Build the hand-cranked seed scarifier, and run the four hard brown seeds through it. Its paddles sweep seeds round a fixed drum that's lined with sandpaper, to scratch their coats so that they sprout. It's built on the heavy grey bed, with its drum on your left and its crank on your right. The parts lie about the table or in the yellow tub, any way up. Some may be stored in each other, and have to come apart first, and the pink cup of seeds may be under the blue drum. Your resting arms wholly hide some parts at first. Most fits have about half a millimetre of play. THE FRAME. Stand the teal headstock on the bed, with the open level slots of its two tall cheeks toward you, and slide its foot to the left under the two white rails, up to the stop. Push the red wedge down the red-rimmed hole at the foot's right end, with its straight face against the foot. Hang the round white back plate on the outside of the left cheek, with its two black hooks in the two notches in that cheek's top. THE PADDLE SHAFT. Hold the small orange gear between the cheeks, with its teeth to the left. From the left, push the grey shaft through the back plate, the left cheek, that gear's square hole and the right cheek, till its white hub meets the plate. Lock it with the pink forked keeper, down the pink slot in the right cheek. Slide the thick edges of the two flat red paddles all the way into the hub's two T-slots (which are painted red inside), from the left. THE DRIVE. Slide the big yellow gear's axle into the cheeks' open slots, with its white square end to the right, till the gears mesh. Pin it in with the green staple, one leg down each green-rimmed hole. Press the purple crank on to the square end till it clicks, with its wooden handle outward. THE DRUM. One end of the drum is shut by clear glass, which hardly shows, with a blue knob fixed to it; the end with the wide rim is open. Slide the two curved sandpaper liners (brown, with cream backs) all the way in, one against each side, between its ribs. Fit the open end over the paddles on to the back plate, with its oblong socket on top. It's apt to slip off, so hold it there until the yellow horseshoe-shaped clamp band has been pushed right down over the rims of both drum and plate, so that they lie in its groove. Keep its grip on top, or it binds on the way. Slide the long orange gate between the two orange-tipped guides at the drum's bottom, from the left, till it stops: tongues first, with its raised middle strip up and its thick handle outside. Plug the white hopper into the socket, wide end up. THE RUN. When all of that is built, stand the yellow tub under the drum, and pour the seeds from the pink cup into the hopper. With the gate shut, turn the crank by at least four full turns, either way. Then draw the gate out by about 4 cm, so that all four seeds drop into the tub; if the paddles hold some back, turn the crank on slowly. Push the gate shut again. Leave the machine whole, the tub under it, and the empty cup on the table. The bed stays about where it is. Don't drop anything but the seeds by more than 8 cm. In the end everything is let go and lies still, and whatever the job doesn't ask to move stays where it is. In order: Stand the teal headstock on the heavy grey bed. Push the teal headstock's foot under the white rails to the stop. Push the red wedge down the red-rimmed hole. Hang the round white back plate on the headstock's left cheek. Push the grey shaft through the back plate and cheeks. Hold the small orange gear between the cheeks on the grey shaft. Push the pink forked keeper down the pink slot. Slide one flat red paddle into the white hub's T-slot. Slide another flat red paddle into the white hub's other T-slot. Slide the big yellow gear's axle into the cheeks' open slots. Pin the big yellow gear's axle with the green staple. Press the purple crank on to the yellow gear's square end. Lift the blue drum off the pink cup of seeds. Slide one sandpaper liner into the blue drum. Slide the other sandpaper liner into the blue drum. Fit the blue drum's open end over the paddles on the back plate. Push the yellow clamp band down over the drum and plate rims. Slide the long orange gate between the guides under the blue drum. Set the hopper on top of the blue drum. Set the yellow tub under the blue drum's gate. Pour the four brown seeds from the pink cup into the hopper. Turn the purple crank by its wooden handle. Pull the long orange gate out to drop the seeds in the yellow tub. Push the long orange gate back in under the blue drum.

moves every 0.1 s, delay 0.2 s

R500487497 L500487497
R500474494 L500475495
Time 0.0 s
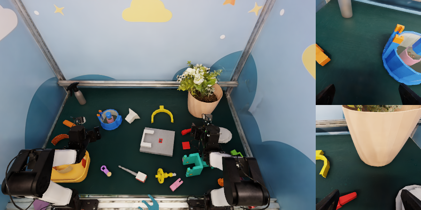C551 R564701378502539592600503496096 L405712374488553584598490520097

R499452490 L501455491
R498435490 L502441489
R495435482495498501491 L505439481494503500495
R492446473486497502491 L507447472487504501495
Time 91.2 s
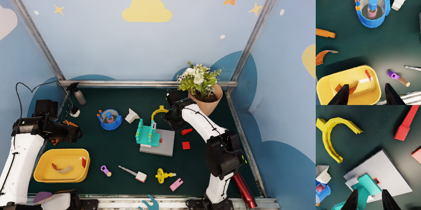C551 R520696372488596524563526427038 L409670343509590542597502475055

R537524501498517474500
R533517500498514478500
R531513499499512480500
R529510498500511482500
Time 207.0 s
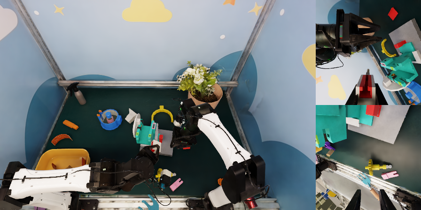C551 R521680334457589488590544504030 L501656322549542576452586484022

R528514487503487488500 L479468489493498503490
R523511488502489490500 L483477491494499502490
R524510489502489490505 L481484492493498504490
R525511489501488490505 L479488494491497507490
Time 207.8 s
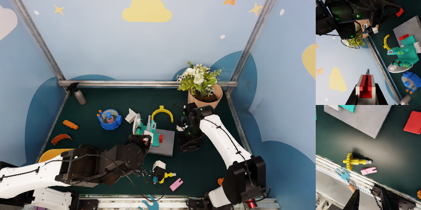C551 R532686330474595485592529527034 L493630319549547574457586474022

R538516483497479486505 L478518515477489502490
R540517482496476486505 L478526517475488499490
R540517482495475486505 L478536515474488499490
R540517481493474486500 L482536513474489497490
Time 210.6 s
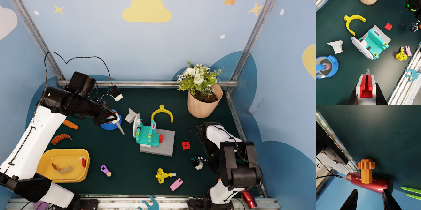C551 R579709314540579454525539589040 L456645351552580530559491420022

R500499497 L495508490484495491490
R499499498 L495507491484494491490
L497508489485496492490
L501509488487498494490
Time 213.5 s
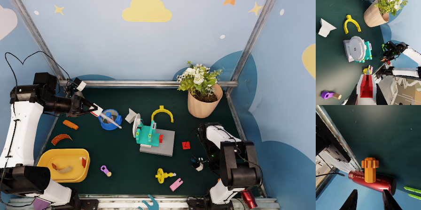C551 R579709313541578452524541588040 L437639356578555529562426475022

L483485504487489478490
L484489505486489478490
L488499506483491480490
L491507506481492482490
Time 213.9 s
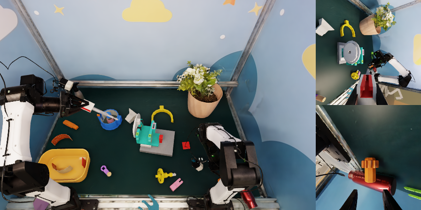C551 R579709313541578452524541588040 L430635358582545536551414490022

L498518508478494485490
L502526509476496488490
L504531510475497491490
L505533512475498493490
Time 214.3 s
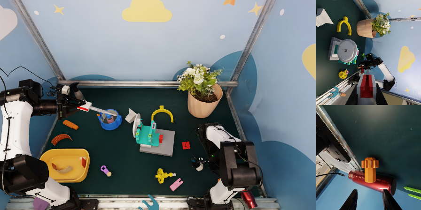C551 R579709313541578452524541588040 L426638360585537537536407512022

L506536511475498495490
L507538510474498496490
L506540509473498498490
L505541509473498499490
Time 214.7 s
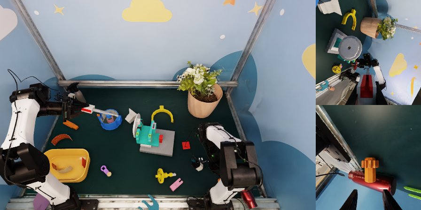C551 R579709313541578452524541588040 L426649364587538531525411539022

L505542509473498500490
L505542508472498500490
L505542507472498501490
L505542507471499501490
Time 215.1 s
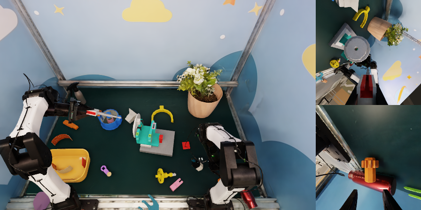C551 R579709313541578452524541588040 L426660368588542522521424561022

L505542507471499502490
L505537506473499502490
L505525502479499502490
L504518500482500502490
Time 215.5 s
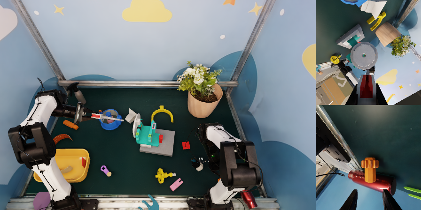C551 R579709313541578452524541588040 L427674372588546512518443580022

L504515500484500502490
L505516500484501502490
L506516498485501502490
L506511496487501502490
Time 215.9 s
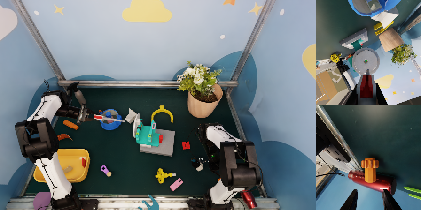C551 R579709313541578452524541588040 L427680374588547508517454587022

L505508496488501502490
L504507496489501502490
L504509497488501502490
L505510496488502502490
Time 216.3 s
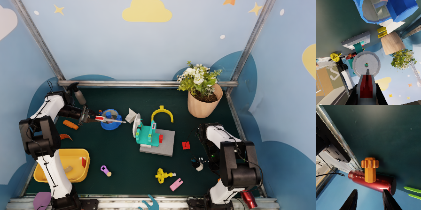C551 R579709313541578452524541588040 L427684375587548504516463591022

L505509495489502502490
L505505494491502502490
L505502493492502501490
L505501493493502501490
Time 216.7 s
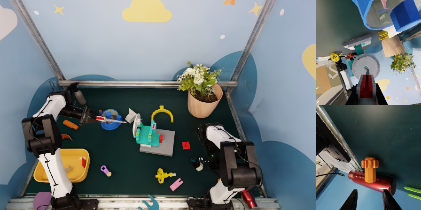C551 R579709313541578452524541588040 L427687376587549502516467593022

L505500493493502501490
L505501493494502501490
L505500493494502501490
L504501494494502501490
L503500496496501501490
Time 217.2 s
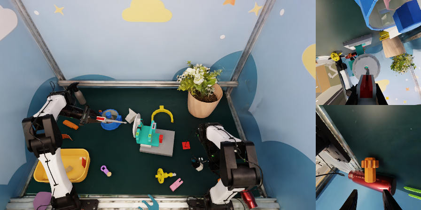C551 R579709313541578452524541588040 L427687376587549501516469594022

L501501497
hold
hold
hold
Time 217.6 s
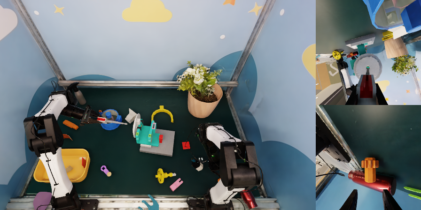C551 R579709313541578452524541588040 L428688374586550498518474595022

hold
R504507496
R508514492
R508513493
R509512497
R509511500
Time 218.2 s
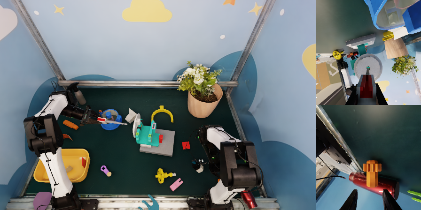C551 R580711310540577451526542587040 L429688374586550497518475595022

R509512498 L500498501
R509511498 L500498501
R507507501 L500498501
R507506502 L499498501
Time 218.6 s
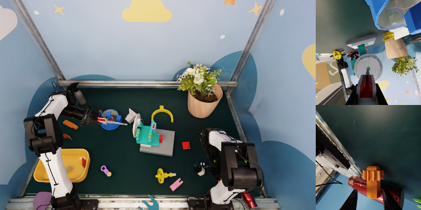C551 R582714308540577451526542587040 L429688374586550497518475595022

R507506501 L500498501
R507507499 L500498501
R507507498 L500498501
R506505500 L500498501
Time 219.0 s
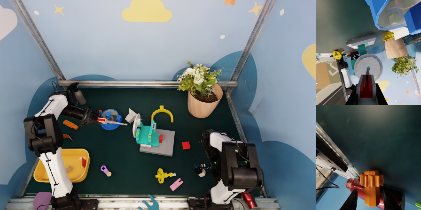C551 R583716307540578452526541587040 L429688374586550497518475595022

R505503501 L500498501
R504501503 L500498501
R504500502 L500498501
R504500502 L500498501
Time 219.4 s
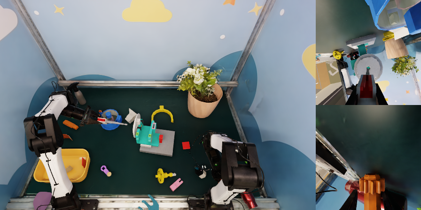C551 R584718306540578452526541588040 L429688374586550497518475595022

R504500501 L500498501
R503500501 L500498501
L500498500
hold
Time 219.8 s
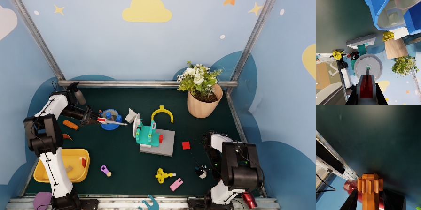C551 R585718307541578452525541588040 L429688374586550497518475595022

hold
hold
hold
hold
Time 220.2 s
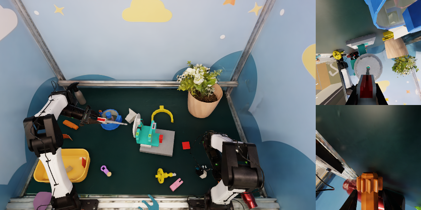C551 R585718307541578453524541588040 L429688374586550498518474595022

R500500500499500500460
R500500500499500500460
R500500500499500500480
R499500500499501500480
R499500500499501500480
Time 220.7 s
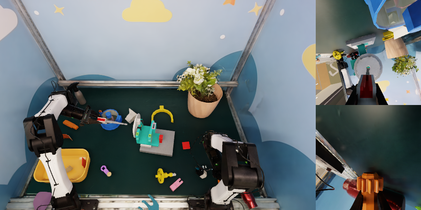C551 R585718307541578453524541588021 L429688374586550498518474595022

hold
hold
hold
hold
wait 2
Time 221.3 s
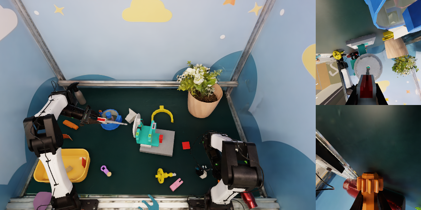C551 R585718307541577452524542588021 L429688374586550498518474595022

hold
R499488501501500501490
R499476501
R491476507506502506490
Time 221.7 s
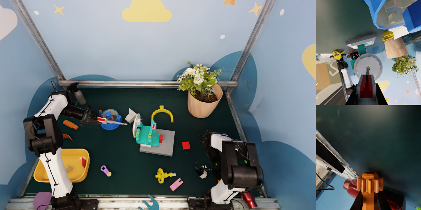C551 R585718307541577452525542588021 L429688374586550498518474595022

R483480510509505510490
R475491513511507515490
R471498515512509519490
R468502519514509521490
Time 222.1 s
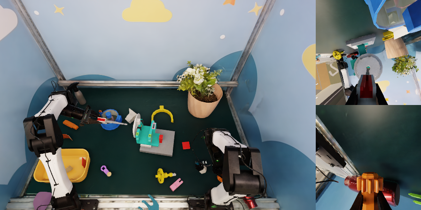C551 R584713310538581456525537589021 L429688374586550498518474595022

R466503523516509522490
R466504527518508522490
R465505530520507523490
R465505532521506523490
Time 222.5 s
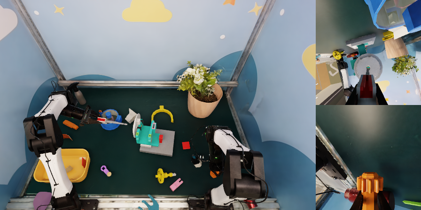C551 R575713314517591463527532591021 L429688374586550498518474595022

R465504534522506524490
R465504534522504524490
R464505533521503525490
R464505533522502525490
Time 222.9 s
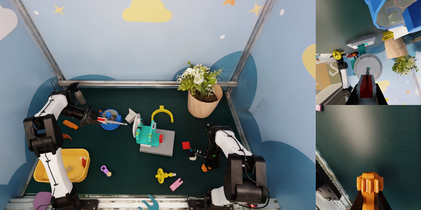C551 R566714322496597477529523593021 L429688374586550498518474595022

R466503533522501524490
R473500528519500519490
R476498527518499517490
R478498525516499515490
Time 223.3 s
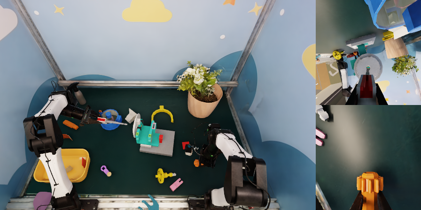C551 R557717328475596491529516594021 L429688374586550498518474595022

R480498522515499514490
R482497520515499512490
R485497518513499510490
R487496517512498509490
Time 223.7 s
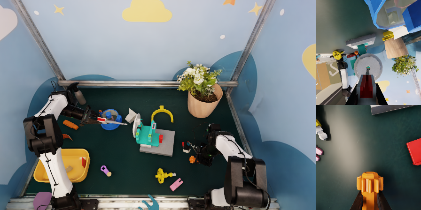C551 R552717332464593500528511595021 L429688374586550498518474595022

R487495517512498509490
R486496516512498509490
R486497514511498509490
R489497513510498507490
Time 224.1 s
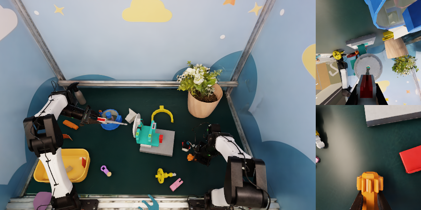C551 R549718335458591505527507596021 L429688374586550498518474595022

R491496512509499506490
R493496510508499504490
R494496508507499504490
R495496507506499504490
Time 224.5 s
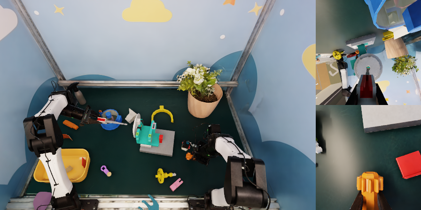C551 R548718336455589509527504596021 L429688374586550498518474595022

R495496507506499504490
R495496506505499503490
R497497505504499502490
R499497503503499501490
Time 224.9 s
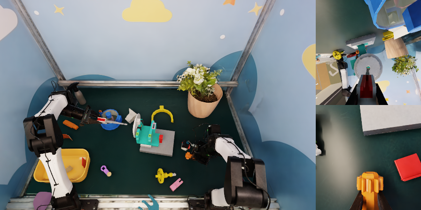C551 R547718337453587511527503596021 L429688374586550498518474595022

hold
hold
hold
hold
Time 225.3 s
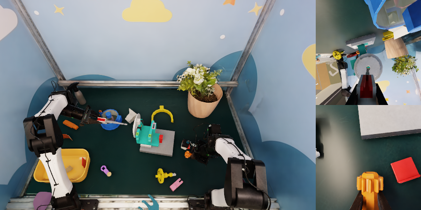C551 R546717338451586513526500597021 L429688374586550498518474595022

hold
R500504499
R500507500
R500507500
R501508501
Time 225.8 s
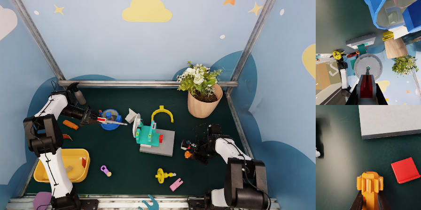C551 R546717338451586513526500597021 L429688374586550498518474595022

R501510501
R501510500
R501511500
R501511501
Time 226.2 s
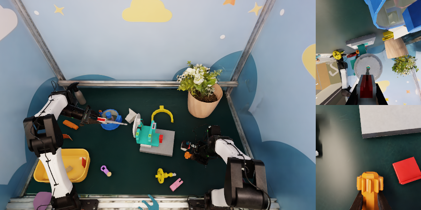C551 R546719338451586514526499597021 L429688374586550498518474595022

R500510501
R500511500
R501511501
R501510501
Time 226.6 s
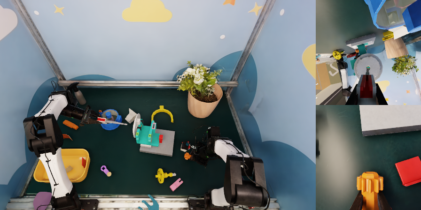C551 R546721337451586513526500597021 L429688374586550498518474595022

R501508501
R501505501
R501504500
R500504499
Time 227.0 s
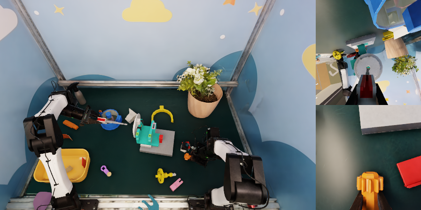C551 R546722338451586514526499597021 L429688374586550498518474595022

R500504499
R500504499
R501504499
R500500500500500500490
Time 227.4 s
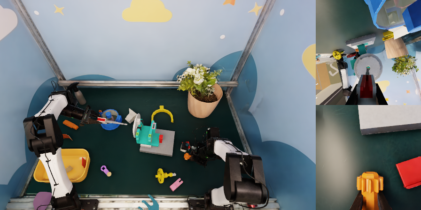C551 R546723338450586514525499597021 L429688374586550498518474595022

R500500500
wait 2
R501500500500500500514
R501500500500500500514
R500500500500500500513
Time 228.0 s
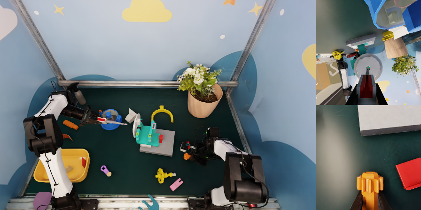C551 R546723338450585514525499597021 L429688374586550498518474595022

hold
hold
hold
hold
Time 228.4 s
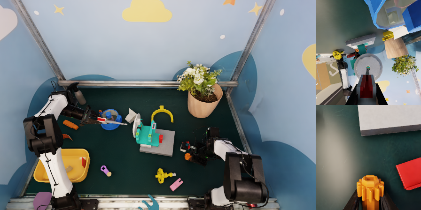C551 R546723338450585514525499597034 L429688374586550498518474595022

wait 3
R506491499
R512482497
R517471497
R519461498500500500500
R510467501494496501516
R501477499487493503516
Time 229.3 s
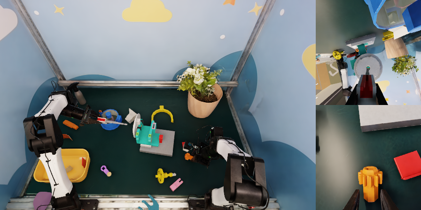C551 R549719338450586514527500596034 L429688374586550498518474595022

R495488498482492504515
R493495496480493505507
R493495494485494504500
R493493495488495503500
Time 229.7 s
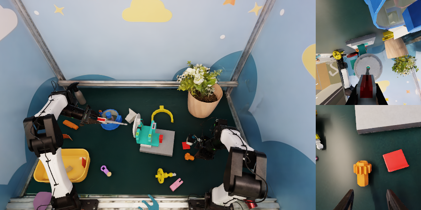C551 R552713341449586504523509597054 L429688374586550498518474595022

R493492496489496503500
R494493497491496502500
R495495496494497502500
R496495494496498502500
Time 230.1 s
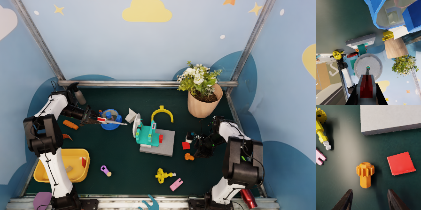C551 R551713341447584493519520596055 L429688374586550498518474595022

R497494495497499501500
R497495496497499501500
R497495497
R497495498
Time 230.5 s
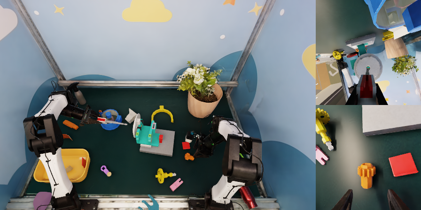C551 R551713341446584490518523596055 L429688374586550498518474595022

R498497499
hold
hold
hold
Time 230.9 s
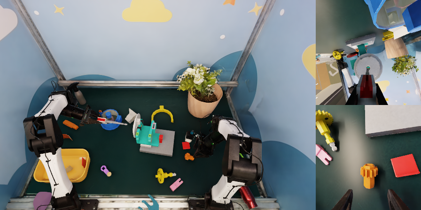C551 R550711340446583488517525595055 L429688374586550498518474595022

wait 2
R495507500
R490514499
R491515499
R491518498
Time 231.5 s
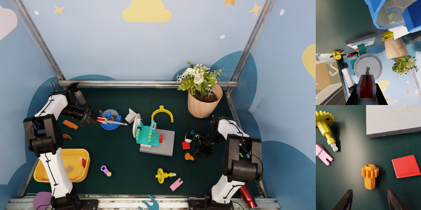C551 R550711340446583487516525595055 L429688374586550498518474595022

R493517500
R492517499
R493516499501503499500
R496512500501503499500
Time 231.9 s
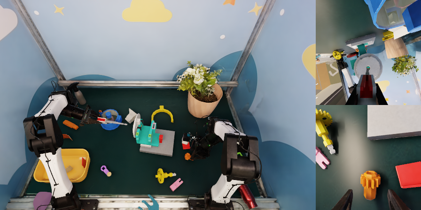C551 R546716339446583486514525596055 L429688374586550498518474595022

R497511501501503499500
R497511501
R496512499
R495513498
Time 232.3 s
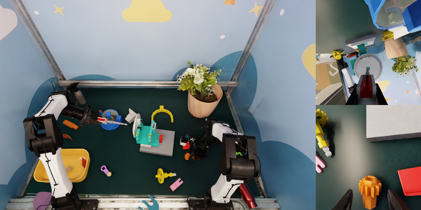C551 R545718339446583487515525596055 L429688374586550498518474595022

R496511499
R498508499
R499506499
R500505499
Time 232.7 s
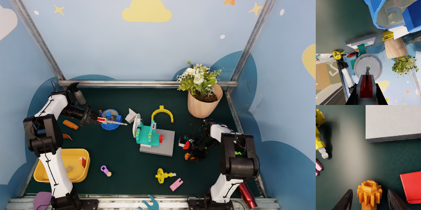C551 R543720339446583487515524596055 L429688374586550498518474595022

R500504498
R500504498
R500503498
R500502500
